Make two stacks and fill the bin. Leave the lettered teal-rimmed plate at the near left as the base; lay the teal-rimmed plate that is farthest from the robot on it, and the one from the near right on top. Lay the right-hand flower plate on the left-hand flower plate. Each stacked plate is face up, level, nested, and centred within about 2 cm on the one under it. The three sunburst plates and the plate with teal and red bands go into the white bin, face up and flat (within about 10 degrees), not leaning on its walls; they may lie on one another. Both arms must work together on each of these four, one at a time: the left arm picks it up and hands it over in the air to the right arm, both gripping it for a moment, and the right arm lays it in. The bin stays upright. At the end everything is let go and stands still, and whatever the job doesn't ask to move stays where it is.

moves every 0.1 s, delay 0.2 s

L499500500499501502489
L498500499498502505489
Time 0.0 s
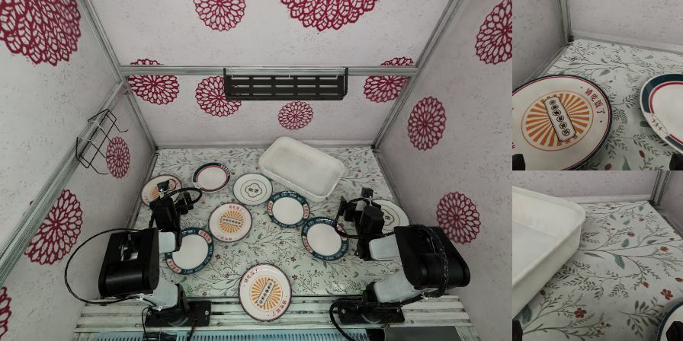C551 R598700377511531594599500488094 L418696379471532590595496532094

L495501497492506516480
L490500494486510528485
L485499492480518542478
L483495492476524553485
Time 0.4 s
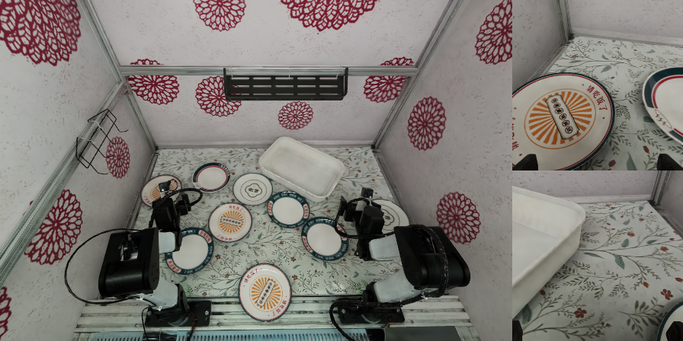C551 R598700377511531594599500488094 L417698378471536589596508529070

L483494493473531559478
L485496492470535562485
L486499491470538561489
L487501491470539559500
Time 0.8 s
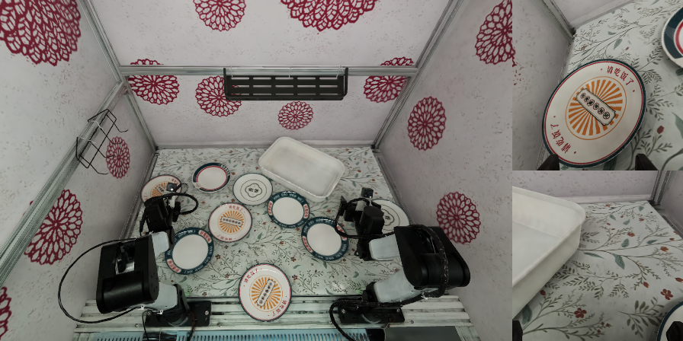C551 R598700377511531594599500488094 L411698374470544585582557499041

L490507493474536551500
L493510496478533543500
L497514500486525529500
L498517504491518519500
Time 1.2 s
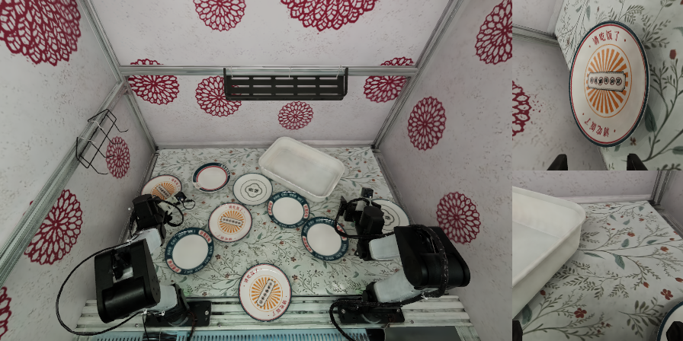C551 R598700377511531594599500488094 L406702370473554579538582457038

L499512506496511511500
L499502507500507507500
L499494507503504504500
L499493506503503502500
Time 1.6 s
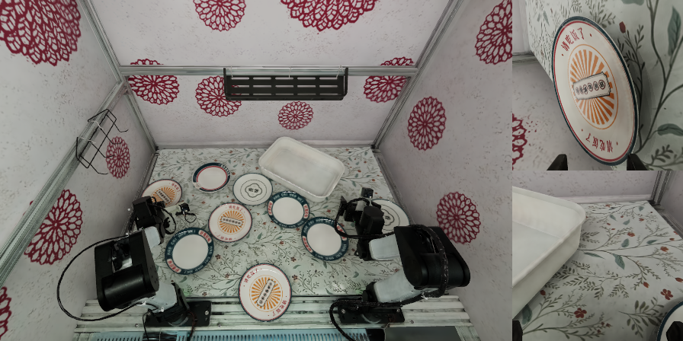C551 R598700377511531594599500488094 L405709369475560576520580444038

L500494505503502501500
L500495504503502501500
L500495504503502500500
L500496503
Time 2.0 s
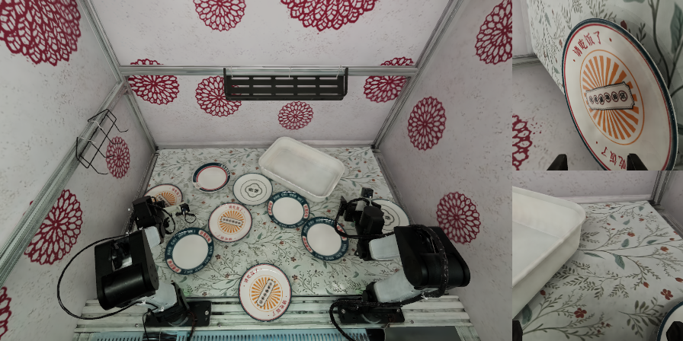C551 R598700377511531594599500488094 L405708370475558577518581445038

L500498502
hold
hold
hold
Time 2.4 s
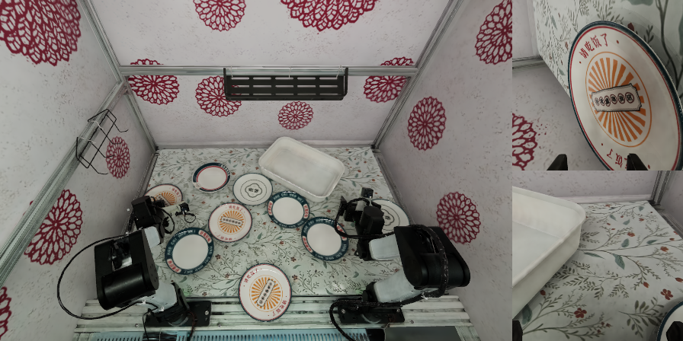C551 R598700377511531594599500488094 L405707371476557579518582446038

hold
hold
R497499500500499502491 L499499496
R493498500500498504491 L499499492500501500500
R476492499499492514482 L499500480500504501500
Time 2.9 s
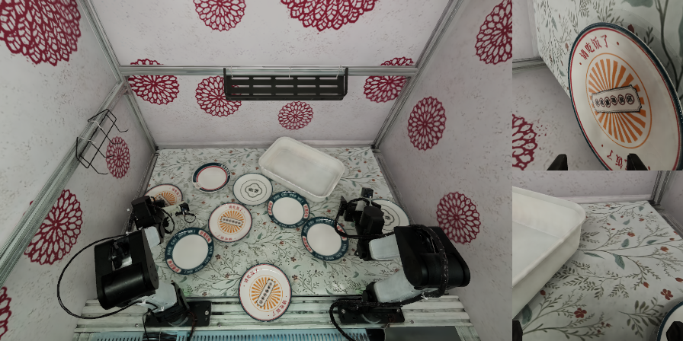C551 R598700377511531594599500488091 L405707371477557579518582446038

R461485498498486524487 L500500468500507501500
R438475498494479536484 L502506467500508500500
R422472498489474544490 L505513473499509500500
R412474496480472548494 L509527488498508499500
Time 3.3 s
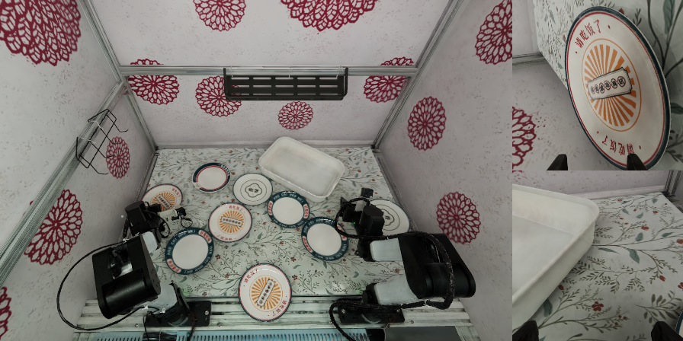C551 R591697376498534594599516497069 L402706363477555580516583447038

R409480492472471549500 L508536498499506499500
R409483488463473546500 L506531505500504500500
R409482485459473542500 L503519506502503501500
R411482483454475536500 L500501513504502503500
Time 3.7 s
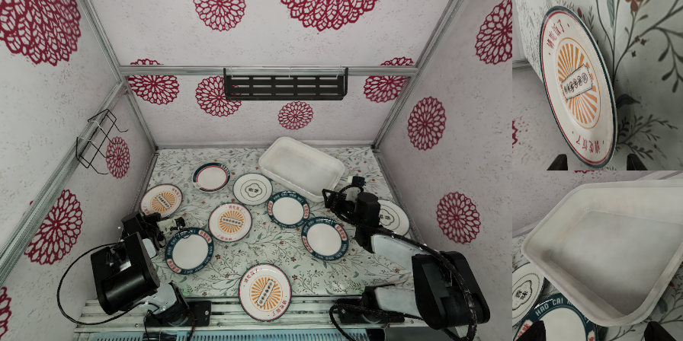C551 R565687377457538582580558515064 L404718360483560578516580442038

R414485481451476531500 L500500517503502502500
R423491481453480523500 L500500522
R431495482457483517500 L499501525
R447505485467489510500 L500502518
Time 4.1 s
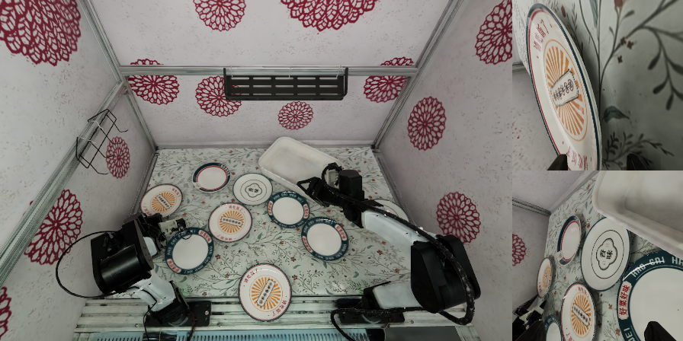C551 R538679377427546550555584502064 L402719364483556581513583445038

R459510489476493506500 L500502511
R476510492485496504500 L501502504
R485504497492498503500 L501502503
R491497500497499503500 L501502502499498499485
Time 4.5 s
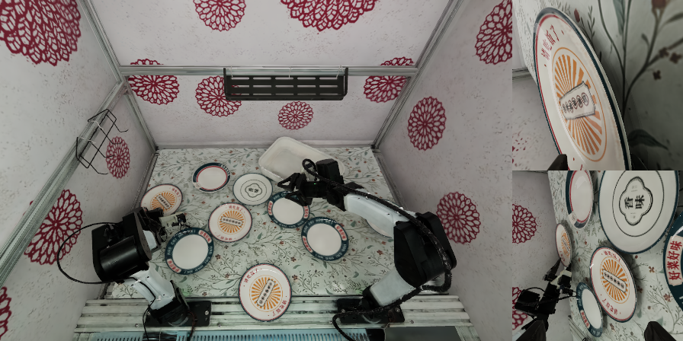C551 R524684373420553529550585483064 L402719369484556582511583446038

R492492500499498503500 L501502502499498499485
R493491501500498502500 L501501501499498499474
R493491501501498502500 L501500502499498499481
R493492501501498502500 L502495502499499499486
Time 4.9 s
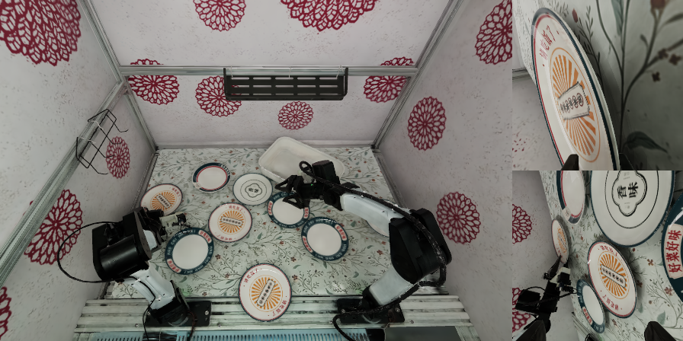C551 R523685373420553527549585480064 L402719369484556581512583445014

R494493501 L503491501499499499495
R494494500 L516470499500503500500
R496495500 L528450497501507500500
R498497500 L551435497503513500496
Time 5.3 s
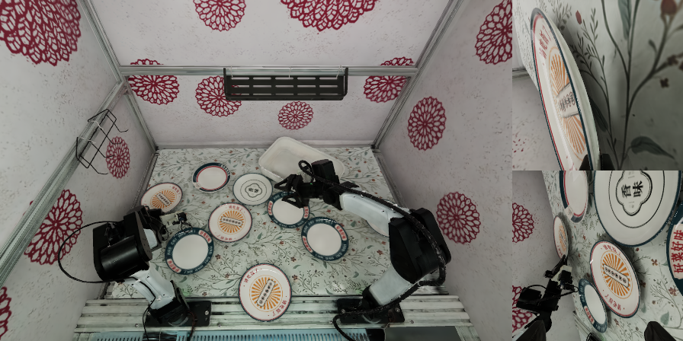C551 R522683373419552527548585481064 L403718369484558580513581443004

L566433497504517500496
L579452495501521499496
L583471491499521498496
L582488489498521498496
